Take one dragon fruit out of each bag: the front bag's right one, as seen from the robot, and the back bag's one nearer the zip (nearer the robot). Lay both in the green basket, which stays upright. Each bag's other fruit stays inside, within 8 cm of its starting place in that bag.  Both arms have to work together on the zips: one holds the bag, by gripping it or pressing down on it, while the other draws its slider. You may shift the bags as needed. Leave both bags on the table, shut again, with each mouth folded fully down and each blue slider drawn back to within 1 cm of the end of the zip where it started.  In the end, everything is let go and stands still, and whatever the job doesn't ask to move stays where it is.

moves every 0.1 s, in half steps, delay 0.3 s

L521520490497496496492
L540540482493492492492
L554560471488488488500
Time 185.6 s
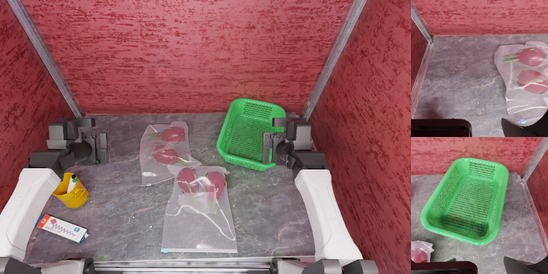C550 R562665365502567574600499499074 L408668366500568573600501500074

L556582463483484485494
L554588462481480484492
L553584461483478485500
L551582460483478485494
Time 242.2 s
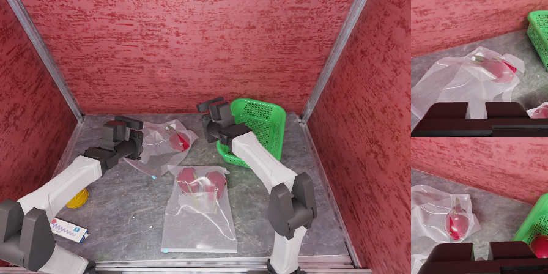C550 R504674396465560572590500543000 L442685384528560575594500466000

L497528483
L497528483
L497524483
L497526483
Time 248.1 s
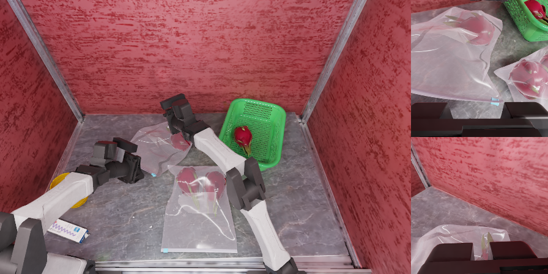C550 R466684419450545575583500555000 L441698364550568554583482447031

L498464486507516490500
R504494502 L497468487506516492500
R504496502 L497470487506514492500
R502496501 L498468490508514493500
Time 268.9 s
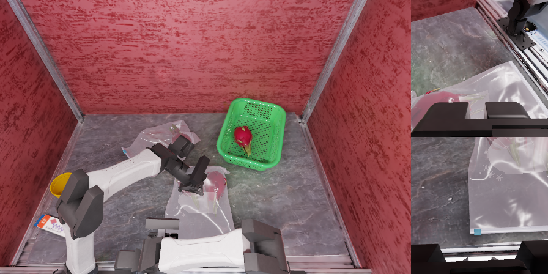C550 R469705293497587550600506496035 L499697344570565471461502408000

L494516490494498504500
L494516490494498504500
L495512493496498504500
L497506496
L499504497
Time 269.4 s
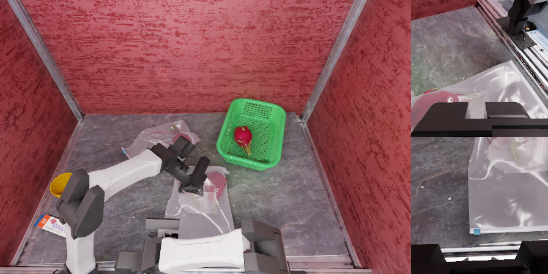C550 R469705293497587550600505496035 L499698343570565471461501408000

hold
hold
hold
hold
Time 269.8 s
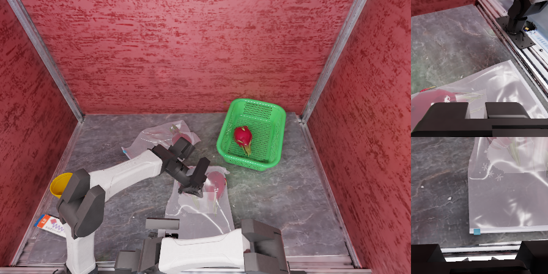C550 R469705293497587550600505496035 L499699342570565470462499408000

R495522515500498500500
R492540530500494500500
R499550538500494496500
R509546536501494489500
R509540531501496489500
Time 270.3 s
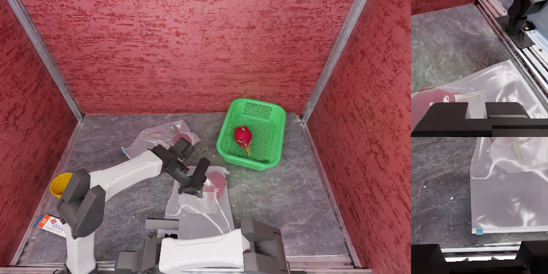C550 R466707293493587550600510498035 L499699342569566471462499407000

R506532525499496493500
R506528525
R507520521
R508518520
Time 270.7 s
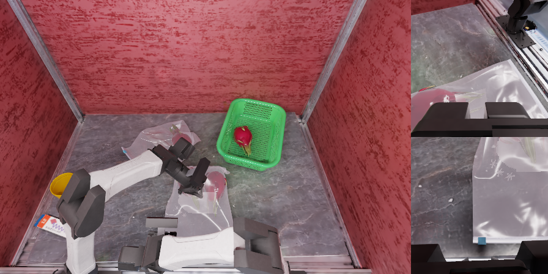C550 R466713297494587550600507500035 L499699342569566471462499407000

R505518516
R506522519
R506522519
R508522520
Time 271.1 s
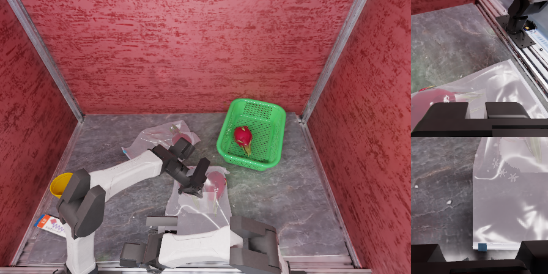C550 R466716299494587549600507500035 L499699342569566471462499407000

R507518517
R506512514
R507508512
R505506512
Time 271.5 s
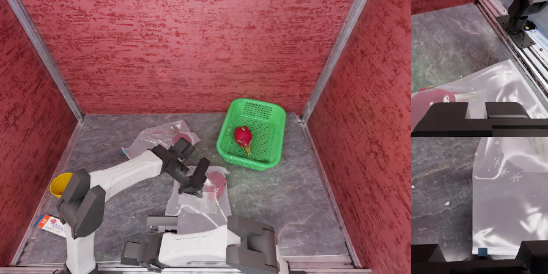C550 R466718300494587549600507500035 L499699342569566471462499407000

R505506512
R505506512
R505506512
R505506512
R505506512
R505500512
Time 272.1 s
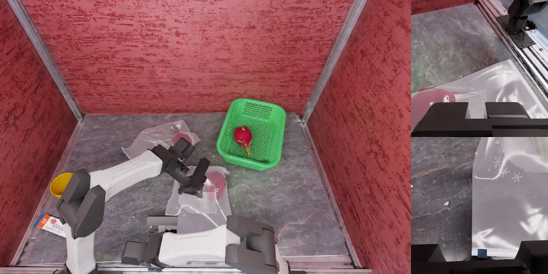C550 R466719300494587549600506501035 L499699342569566471462499407000

R505494512
R505494512501502498466
R504494511501502498466
R500494509503502499481
